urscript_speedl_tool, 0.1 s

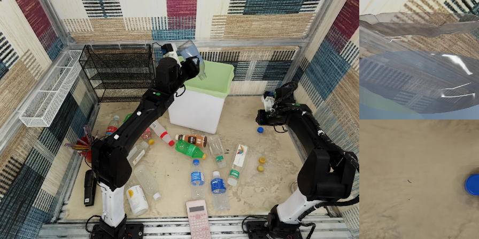R 367 694 552, -8 84 53, 100 9 1, 30. L 43 437 645, 50 -1 87, 65 -66 -38, 54. Camera 868, -1 78 63, 100 2 0

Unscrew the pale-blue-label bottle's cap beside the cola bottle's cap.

speedl(in_tool([0.076, 0.072, 0.098, -0.20, -0.22, 0.41]), a=5) # right
rq_move(191) # right
speedl(in_tool([-0.007, -0.015, 0.108, -0.03, 0.05, 0.02]), a=5) # left
rq_move(125) # left
